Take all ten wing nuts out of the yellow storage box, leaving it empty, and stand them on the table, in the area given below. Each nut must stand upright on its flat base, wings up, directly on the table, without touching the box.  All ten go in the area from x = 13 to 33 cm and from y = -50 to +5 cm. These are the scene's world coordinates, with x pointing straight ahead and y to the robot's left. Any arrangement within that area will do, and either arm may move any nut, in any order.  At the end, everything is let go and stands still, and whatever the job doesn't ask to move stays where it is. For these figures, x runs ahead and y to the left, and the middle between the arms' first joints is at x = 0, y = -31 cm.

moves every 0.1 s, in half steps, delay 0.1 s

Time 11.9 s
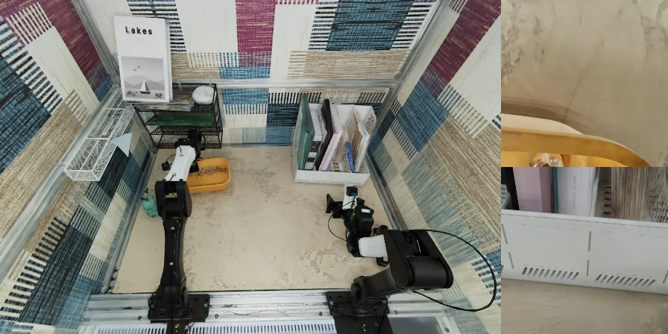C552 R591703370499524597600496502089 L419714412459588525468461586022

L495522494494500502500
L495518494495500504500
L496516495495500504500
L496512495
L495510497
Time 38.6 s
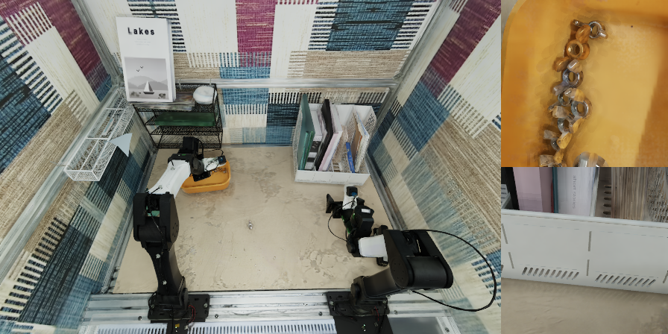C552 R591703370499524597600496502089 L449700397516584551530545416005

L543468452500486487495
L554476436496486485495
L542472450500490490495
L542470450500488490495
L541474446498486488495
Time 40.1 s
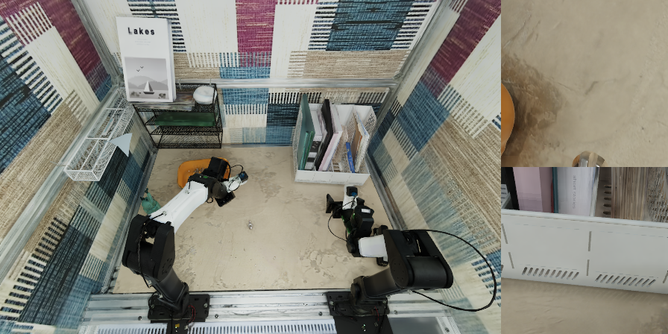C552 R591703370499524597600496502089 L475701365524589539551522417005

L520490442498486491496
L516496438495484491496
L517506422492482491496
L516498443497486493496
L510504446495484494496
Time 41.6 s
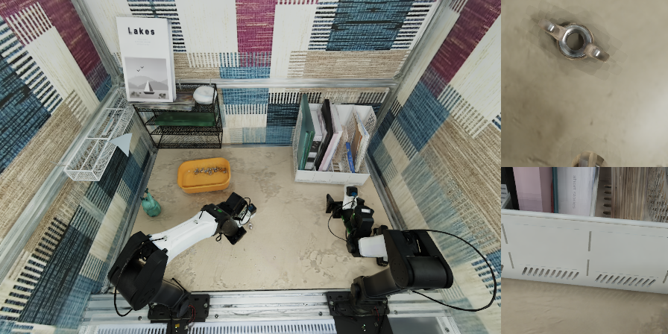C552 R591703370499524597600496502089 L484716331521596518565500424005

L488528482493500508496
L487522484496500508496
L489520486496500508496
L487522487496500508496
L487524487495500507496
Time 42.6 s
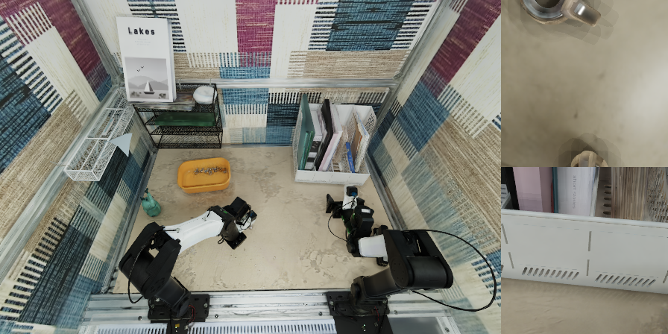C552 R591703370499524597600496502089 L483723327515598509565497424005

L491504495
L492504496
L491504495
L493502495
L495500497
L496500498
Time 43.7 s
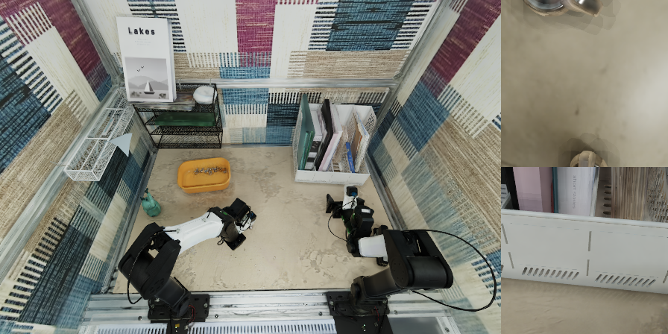C552 R591703370499524597600496502089 L482724327514598510565499424004

L497498500500500500518
L497498500500500500518
L500482500500500500514
L505464503
L507436512
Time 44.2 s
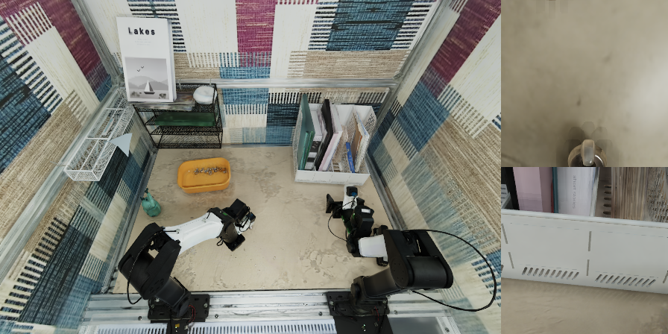C552 R591703370499524597600496502089 L481724326512599509565499424021

L515410524505498493500
L512396552508496491500
L505394573511492491500
L491418584509490492500
L487444583509494495500
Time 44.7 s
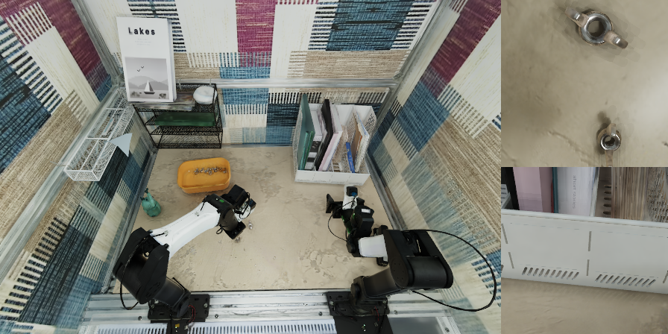C552 R591703370499524597600496502089 L482708335515598516568501427021

L488470577504496499500
L486482578504498499500
L487480588507496497500
L483478594512496496500
L482480595513496494500
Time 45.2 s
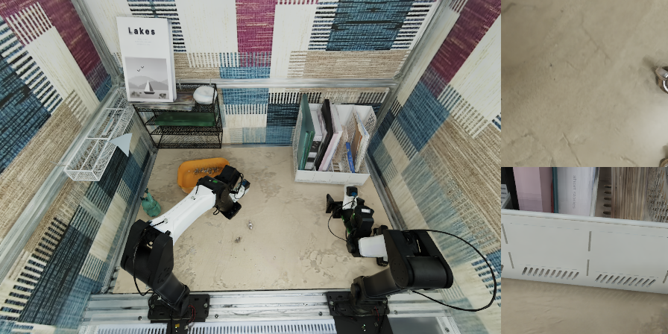C552 R591703370499524597600496502089 L477701350514597522574504432021

L479482594513498494500
L478482597515498496500
L475482600516496495500
L473482600517496496500
L468482598517496496500
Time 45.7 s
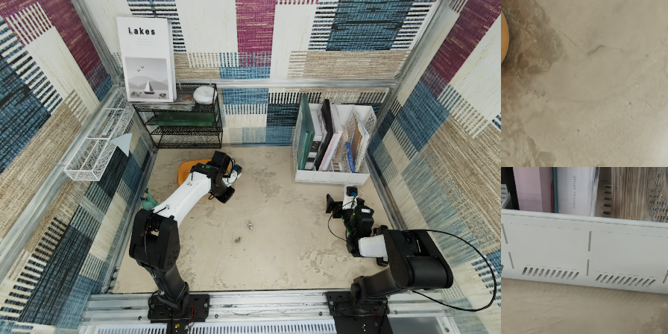C552 R591703370499524597600496502089 L470699366513595528578508438021

L463482597517498496500
L460484597519498498500
L456486595519498498500
L455486593519498498500
L451486592519498498500
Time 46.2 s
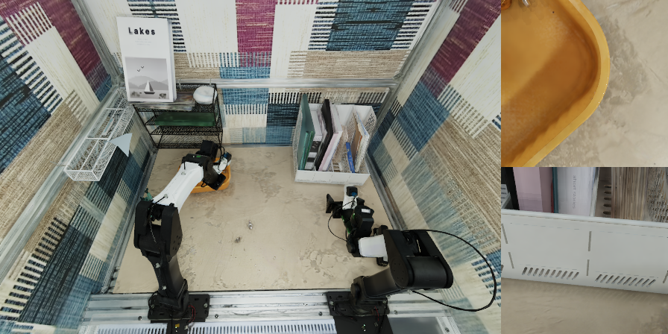C552 R591703370499524597600496502089 L460697381510593536581513443021

L449484590519498498500
L447486587519498498500
L446488585519498498500
L444488584519498498500
L440492582518498501500
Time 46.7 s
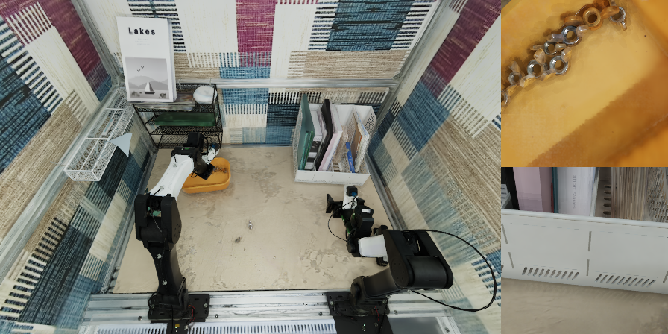C552 R591703370499524597600496502089 L447696394506590543584519450021

L438492579518498501500
L436496577518498501500
L435508573514498501500
L437518569513500500500
L445524563510500500500
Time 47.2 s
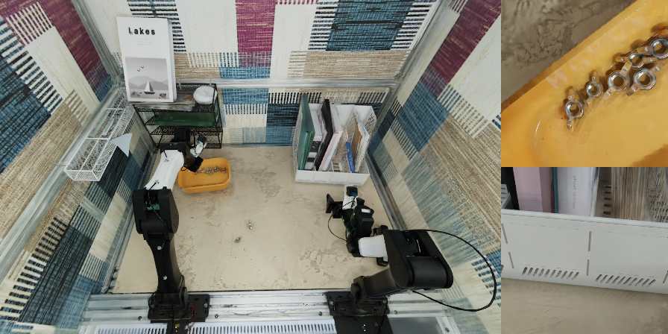C552 R591703370499524597600496502089 L433697404500588548587524456021

L467534548504504499500
L486536540503506497500
L498534532503506497500
L501530530502506496500
L503520529505506496500
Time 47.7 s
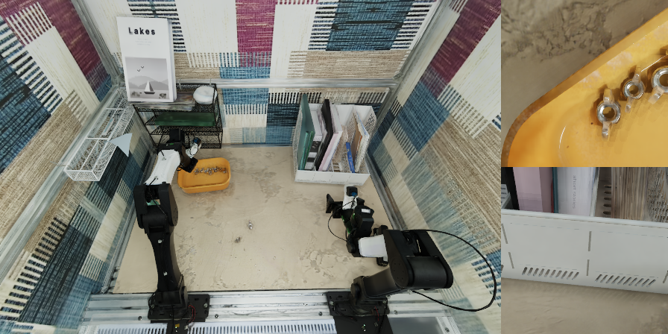C552 R591703370499524597600496502089 L426704408498589546587524457021

L503518529505506496500
L503516526505506496500
L503520526505504496500
L503522526503504495500
L502522524503504495500
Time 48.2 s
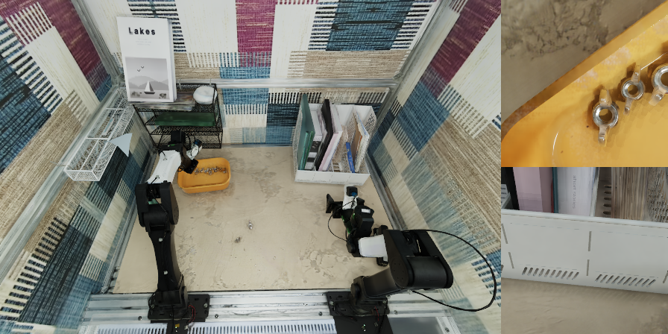C552 R591703370499524597600496502089 L426708408498590544587523456021

L502520524503504495500
L502512524506504495500
L503506526506504495500
L503504526507504497500
L503504526506504495500
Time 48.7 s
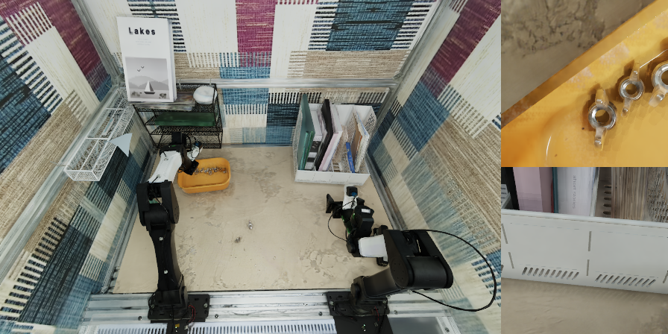C552 R591703370499524597600496502089 L426710408499591542587522455021

L502504524506504495500
L502504524506504495500
L502504519506504495500
L500502513506502498500
L502498509
L501498504
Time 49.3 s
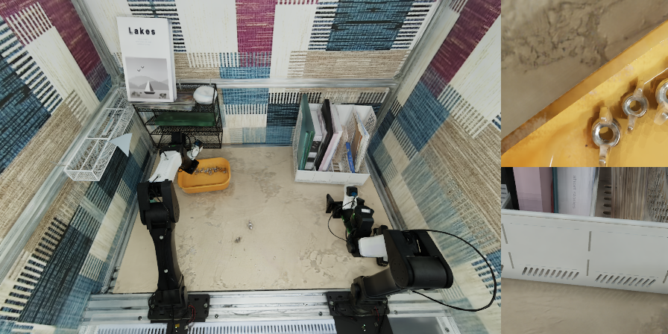C552 R591703370499524597600496502089 L426711411501589545587522455021

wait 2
L502502496
L501502494
L502502496
L502504496
L501502494
L500502497
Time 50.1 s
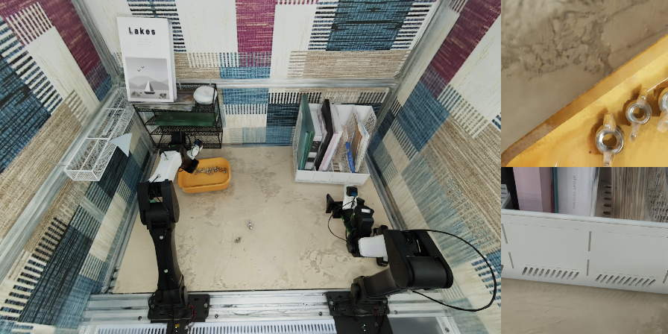C552 R591703370499524597600496502089 L426711411501589546586522455021

L500500497
L500496500
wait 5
L503514503496500501500
L505530503492500499500
L505530503492500499500
L503540500490500500500
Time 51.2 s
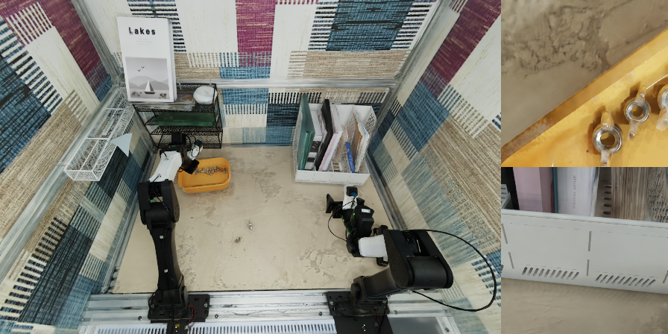C552 R591703370499524597600496502089 L426712411501589545587521455021

L505544496489500499500
L503540497492500499500
L504532499492500499500
L504530499493500501500
L504528499494500499500
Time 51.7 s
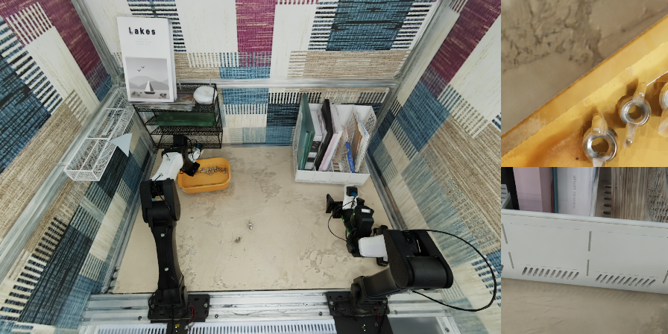C552 R591703370499524597600496502089 L426717411502591541587519454021

L504530499494500499500
L503532497492500499500
L503538497492500499500
L503536497492500499500
L504526499
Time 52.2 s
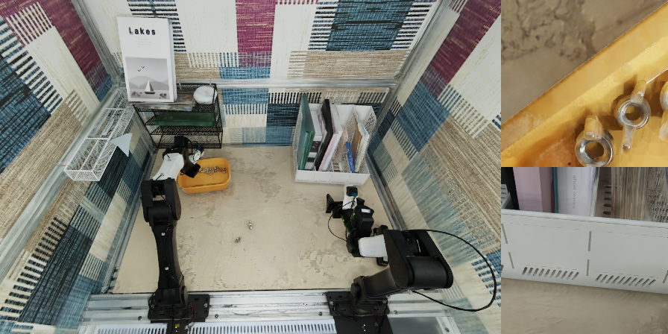C552 R591703370499524597600496502089 L426721410502592538587518453021

L503516500
L503512500
L503512500
L503512500
L503510500
L503508500
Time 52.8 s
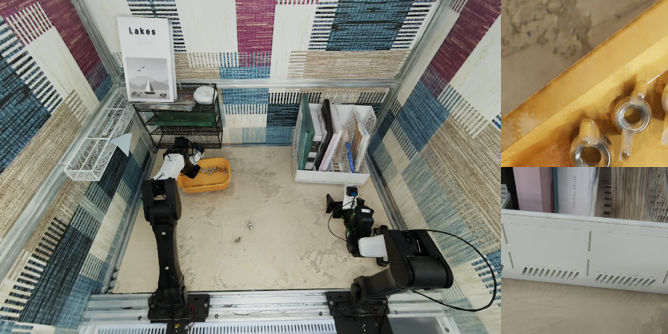C552 R591703370499524597600496502089 L426722410502593537587517453021

L503504500
hold
hold
hold
hold
L500498500500498500478
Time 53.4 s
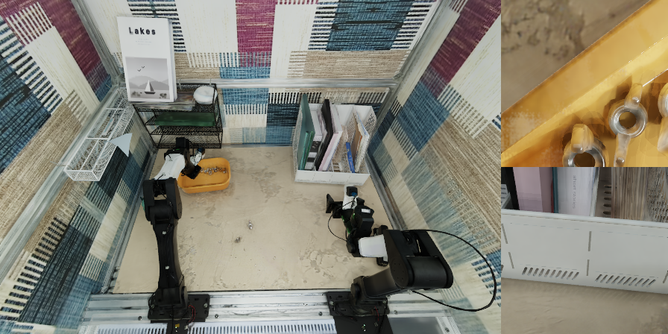C552 R591703370499524597600496502089 L427723410502593536587516453021

L500498500500498500478
L500500500500500500494
L500504497
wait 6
L498486501503500500496
L500470503506500501496
L500438503514500501496
L500406503520500502496
L507364499528498500496
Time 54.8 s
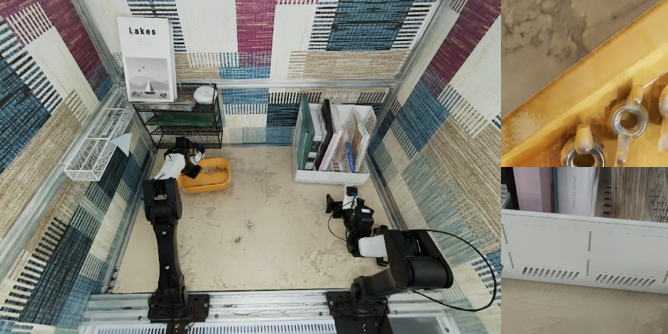C552 R591703370499524597600496502089 L427723410502593536587517453004

L516322500538496500496
L515344503536496499496
L536374497529500497496
L554414484520502496496
L569438467513504494496
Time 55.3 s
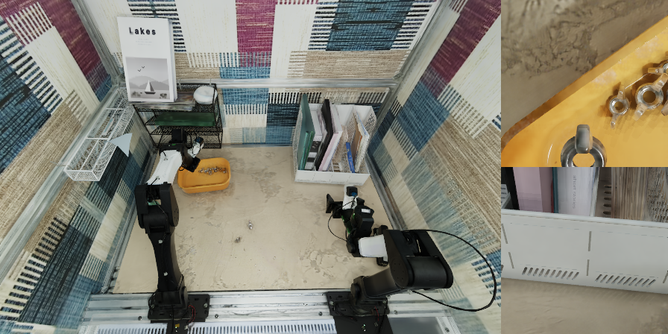C552 R591703370499524597600496502089 L430703408502588548587522456004

L554442477513504494496
L550432480518504493496
L554428477521504494496
L564434461517504492496
L554438474517504492496
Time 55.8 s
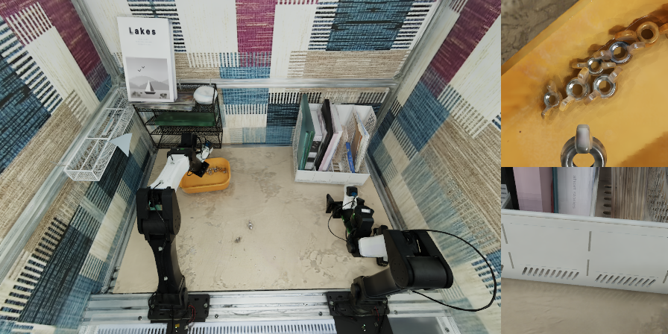C552 R591703370499524597600496502089 L442702400506588547585520452004

L557442475517504492496
L556450467517504492496
L562456452512504490496
L550452467514504491496
L550450470515504490496
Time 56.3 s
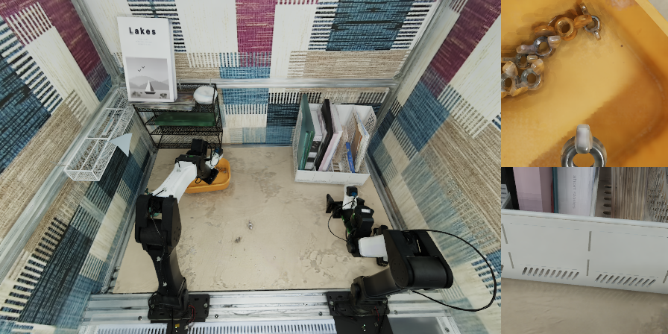C552 R591703370499524597600496502089 L454701391511588545583517447005

L548456464515504490496
L555464447514504489496
L547460462512504490496
L545460463514504489496
L543464460514504489496
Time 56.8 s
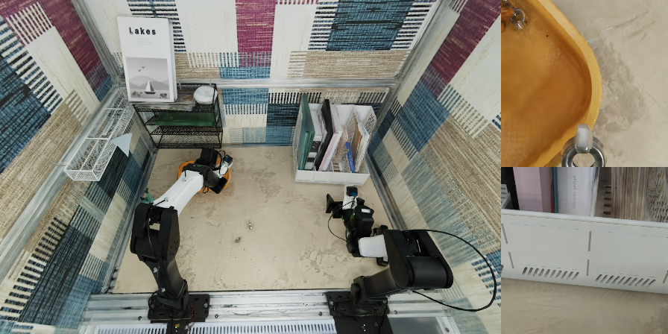C552 R591703370499524597600496502089 L464701381516588544581514443005

L547474441511506488496
L542468456511504488496
L541468459513504487496
L539474456513504487496
L541484439510506487496
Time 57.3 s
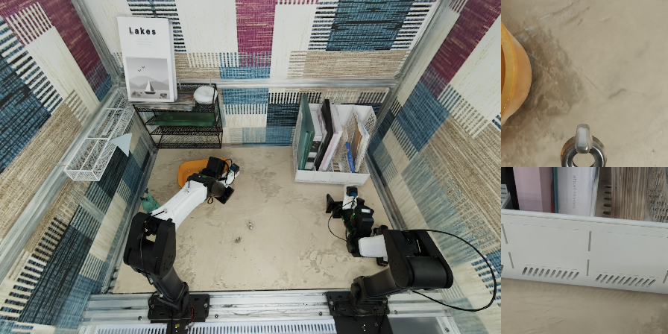C552 R591703370499524597600496502089 L471703369520588543579511439005

L536478455508504488496
L531482459508504488496
L530490458508504488496
L532504438504506489496
L529496453504504489496
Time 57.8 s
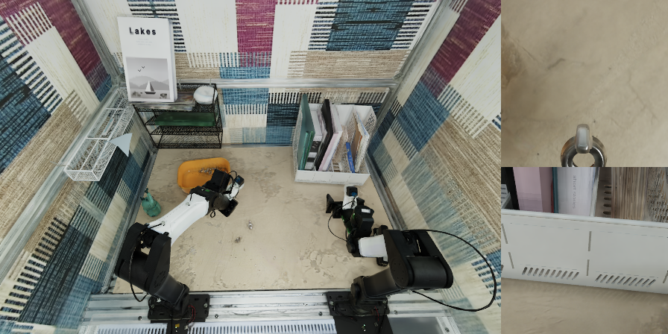C552 R591703370499524597600496502089 L477707357524589539576508435005

L524500463502502490496
L519510464501502492496
L519522454498504494496
L516510466499504493496
L513506481502502493496
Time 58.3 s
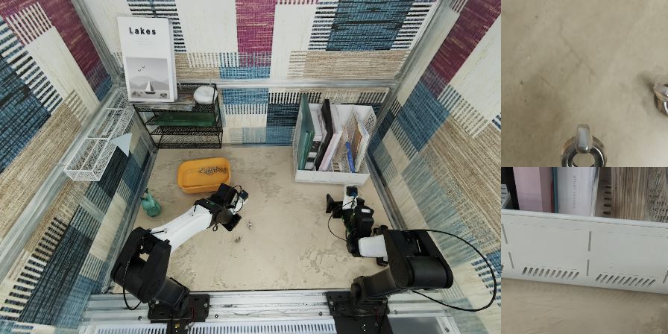C552 R591703370499524597600496502089 L480715345525592531573504432005

L511504491502500493496
L508512488499500496496
L509514485497502497496
L508512491
L507512492497500497496
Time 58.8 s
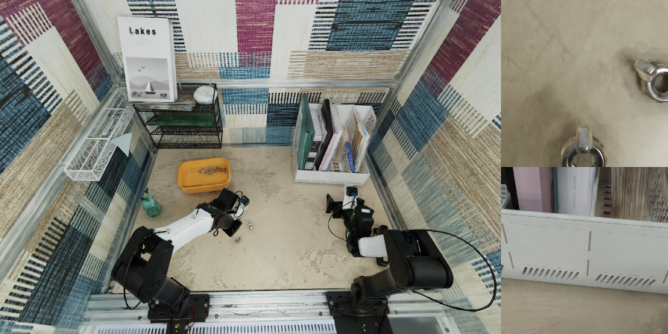C552 R591703370499524597600496502089 L480719342524593528572502431005

L506512495497500497496
L506512498497500497496
L505512496496500498496
L505512496
L503510495497500500496
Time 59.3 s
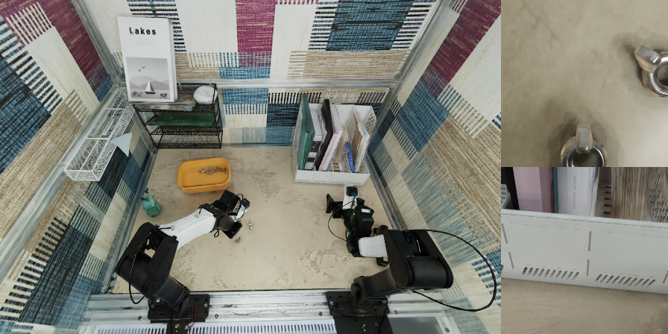C552 R591703370499524597600496502089 L480722340523594525572501431005

L505506496
L506500498
L504496499
L504494502
L504494502
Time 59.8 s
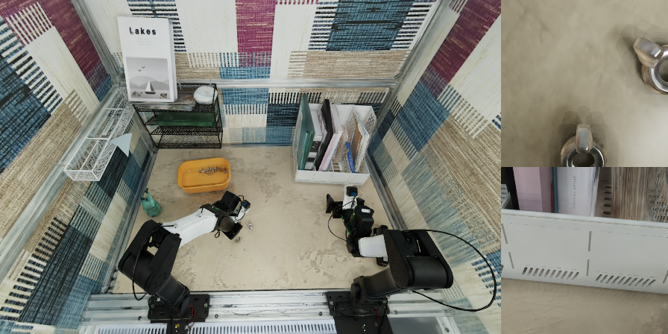C552 R591703370499524597600496502089 L480724340522595523572500430005

L504494502
L504494502
L503494500
L503496500
L503496500
L503494500
L502496499
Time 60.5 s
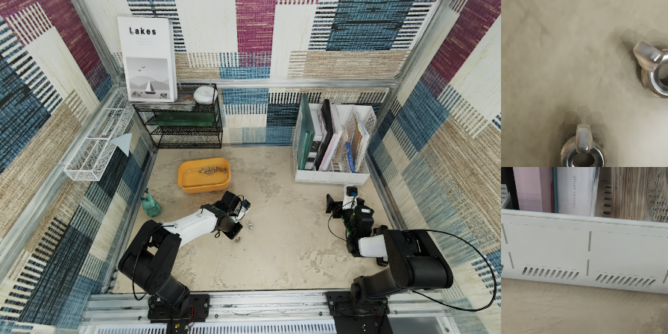C552 R591703370499524597600496502089 L481724340522595523572500431005

L500496500
L500496500
L501496502
hold
hold
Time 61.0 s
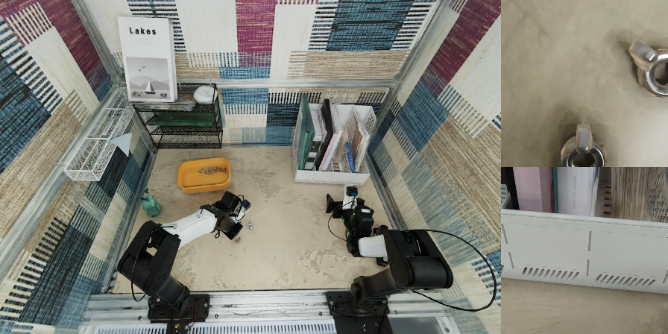C552 R591703370499524597600496502089 L481724340523594524572500431005

hold
L500498500500500500521
L500496500500500500521
L500482500500500500516
L500466500
L500438510
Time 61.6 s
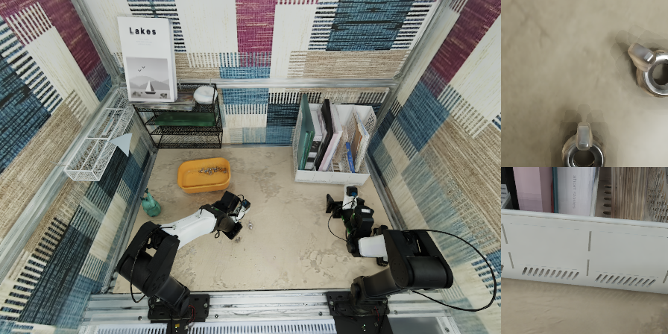C552 R591703370499524597600496502089 L481723340523594524572500431024

L501414520502500499500
L496402549503500497492
L484404567503500500492
L473430578500500503500
L470464574497504505500
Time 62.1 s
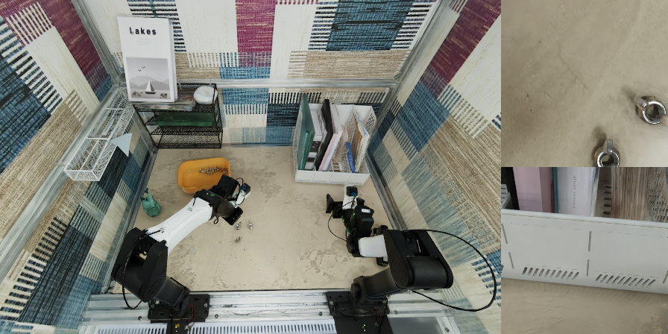C552 R591703370499524597600496502089 L482703350527591532573502432017

L469494564493506508500
L476510537491506508500
L477504547497506505500
L474498560500506503500
L466496579503504503500
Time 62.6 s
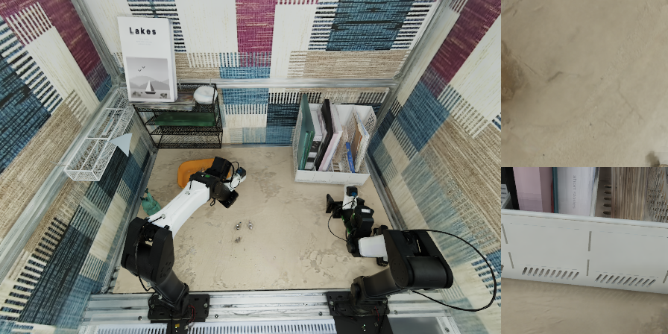C552 R591703370499524597600496502089 L478698363526591533573504432017

L472502561
L471506557501504504500
L468506559501506504500
L461504576504504502500
L464508560
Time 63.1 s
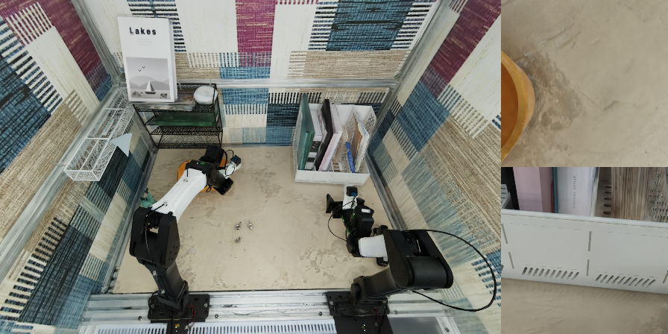C552 R591703370499524597600496502089 L472695376526589538574507433017

L460512556503504503500
L461510560503506503500
L452508575504506502500
L459512557
L453518551501504504500
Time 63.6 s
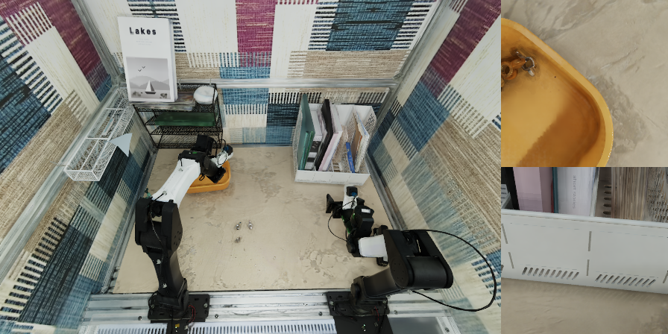C552 R591703370499524597600496502089 L463693389525587543574511434017

L452520549501504504500
L444518564504504505500
L453520551
L447522548501504504500
L445524547501504504500
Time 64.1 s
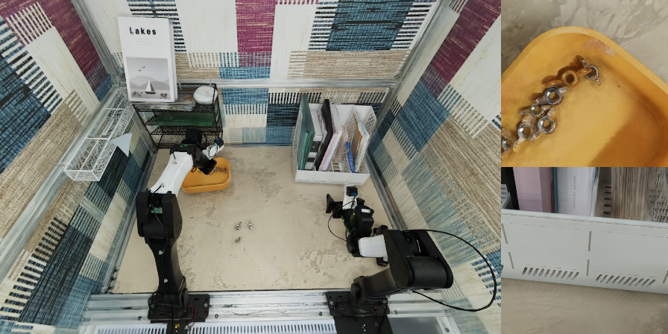C552 R591703370499524597600496502089 L454693399523585547575516435017

L436524557503504503500
L444526543
L442536539500504503500
L442542537498504504500
L437544543
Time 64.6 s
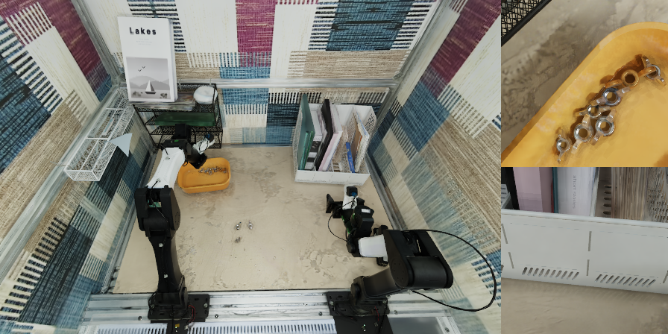C552 R591703370499524597600496502089 L443693408521583551575520436017

L451540532
L461550521493504501500
L473556511492504499500
L477560513492504499500
L479562512492502499500
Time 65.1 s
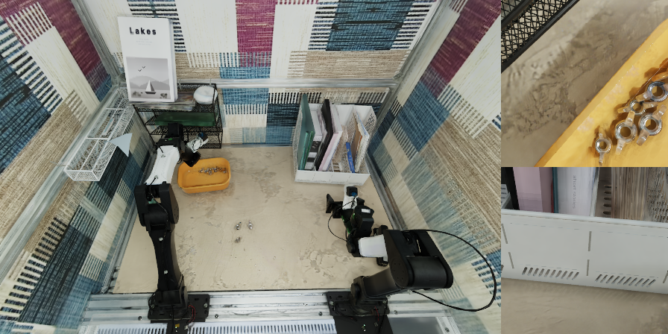C552 R591703370499524597600496502089 L435698414520584551574521436017

L477550513493502501500
L483542511
L488536510494502499500
L492540506493502498500
L491546505492502499500
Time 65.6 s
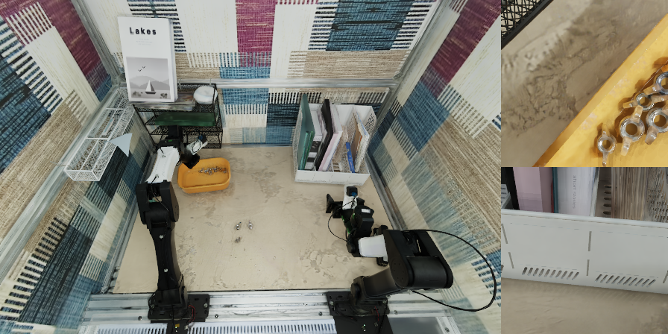C552 R591703370499524597600496502089 L433702414520585549574519436017

L491550502492502499500
L491550502492502499500
L491544502492502499500
L491542502492502499500
L491540502493502498500
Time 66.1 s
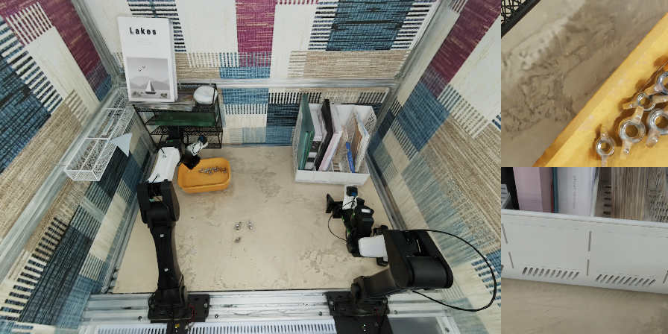C552 R591703370499524597600496502089 L433705415521585548574518435017

L491532502494502499500
L491530502
L491530502
L491526502
L494518499
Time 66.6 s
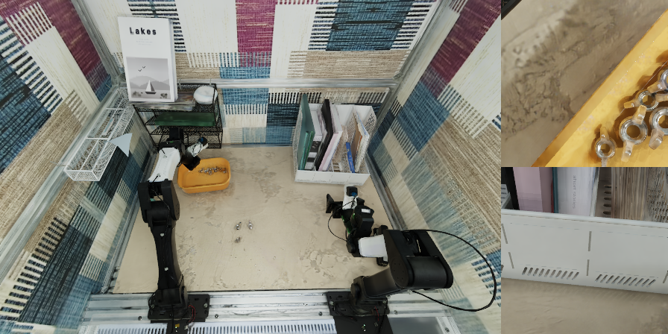C552 R591703370499524597600496502089 L433708415521586546574517435017

L499504498
hold
L503496500
L503496500
L501496502
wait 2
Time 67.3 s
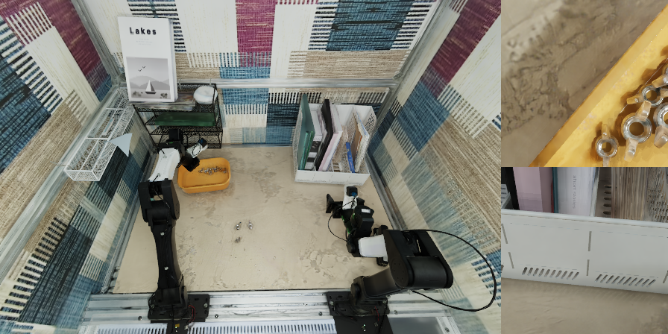C552 R591703370499524597600496502089 L432709415521587545574516434017

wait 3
L500508497499496498500
L497512497497494500500
L497518497496494498500
L497524497496494498500
L496528495494494499500
L496532495494494499500
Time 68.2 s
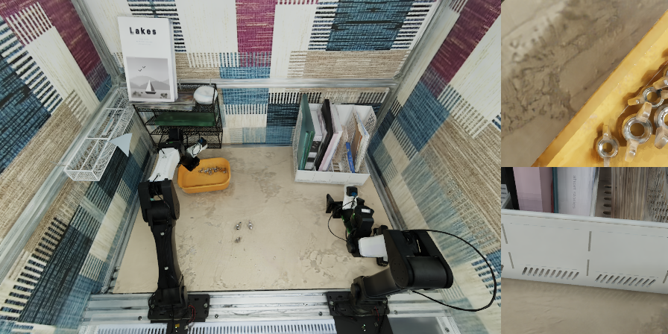C552 R591703370499524597600496502089 L432709415521587545574516435017

L498536494493496498500
L498542494492496499500
L496540495492496499500
L498540494492496499500
L496536495494496499500
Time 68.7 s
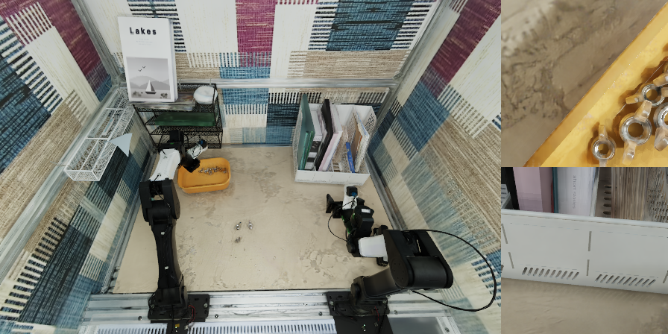C552 R591703370499524597600496502089 L432713415522588543575514435017

L496530495494496499500
L498532494494496499500
L498536494493496501500
L498536494493496501500
L498540494492496499500
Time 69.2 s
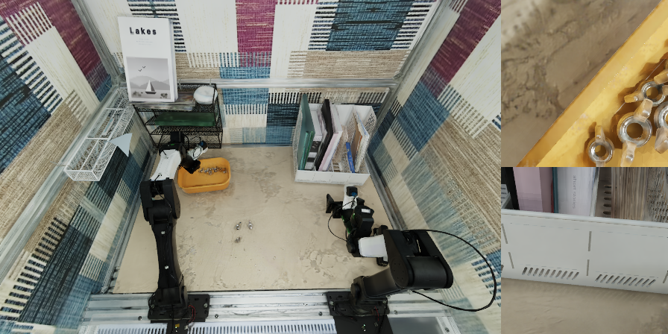C552 R591703370499524597600496502089 L432715414522588542575513435017

L498540494492496499500
L498536494493496501500
L498532494494496499500
L498530494494496499500
L498530494494496499500
